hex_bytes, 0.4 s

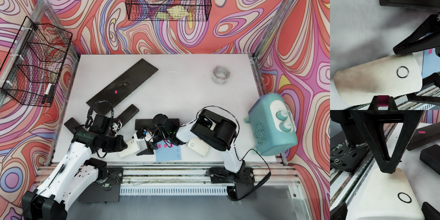R -144 893 274, -89 35 -29, -31 1 95, 86. L -199 869 263, 45 89 13, 89 -45 -2, 11. Camera 945, -1 89 46, 100 1 0

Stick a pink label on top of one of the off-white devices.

7F87F77FF80080080012E8038048477FE8257C4FFF
